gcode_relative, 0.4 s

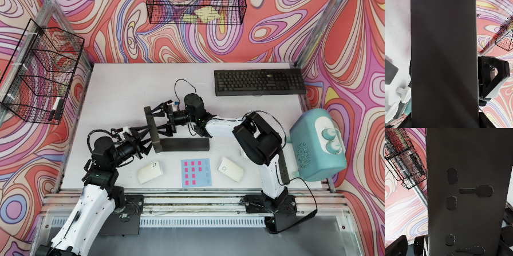R 280 163 185, -14 99 -8, -34 -12 -93, 80. L 227 162 193, 69 -70 -17, 36 12 93, 57. Camera -142 -2 945, 46 1 -89, 0 -100 -1

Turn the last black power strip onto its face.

T1 G91 G1 X0.8 Y-41.3 Z1.2 A-1.4 B-0.5 C0.8 S80.1
T2 G91 G1 X-13.4 Y23.1 Z-6.9 A4.8 B2.4 C0.1 S15.6
